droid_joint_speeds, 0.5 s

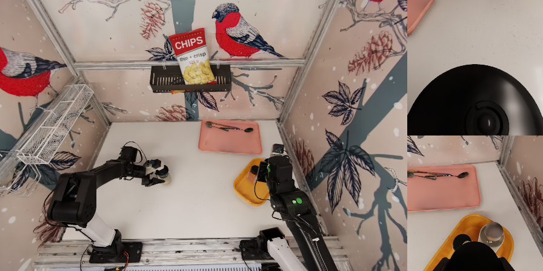R joints 11 39 48 -42 20 11, 254 -316 253, 83 -18 -53, -21 -98 1, 40. L joints -4 95 49 -23 52 72, 310 148 77, 15 -79 -59, -99 -12 -10, 60. Camera -124 -55 883, 65 0 -76, -2 -100 -1

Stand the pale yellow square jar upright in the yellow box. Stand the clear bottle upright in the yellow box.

[-0.08, -0.01, -0.03, 0.04, 0.00, 0.00, 0.71, 0.00, 0.00, 0.00, 0.00, 0.00, 0.00, 0.50]
